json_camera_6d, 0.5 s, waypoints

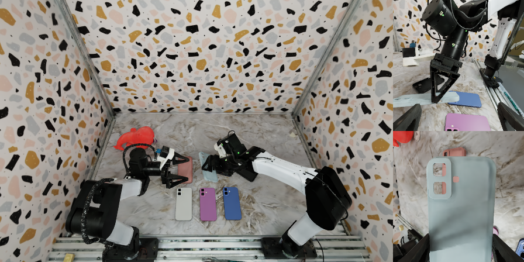R 62 168 861, -59 36 73, 81 31 50, 74. L -43 151 771, 100 1 0, -1 64 -77, 93. Camera 893, 1 -64 -77
{"right": {"position": [0.062, 0.168, 0.861], "rotation": [0.048, -0.880, 0.473, 0.809, 0.312, 0.498], "gripper": 0.074}, "left": {"position": [-0.043, 0.151, 0.771], "rotation": [0.008, -0.770, -0.638, -0.013, 0.638, -0.770], "gripper": 0.093}}

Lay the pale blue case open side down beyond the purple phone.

{"right": {"position": [0.057, 0.172, 0.913], "rotation": [0.036, -0.917, 0.398, 0.958, 0.145, 0.249], "gripper": 0.068}, "left": {"position": [-0.057, 0.145, 0.794], "rotation": [-0.070, -0.997, -0.044, 0.069, 0.039, -0.997], "gripper": 0.094}}
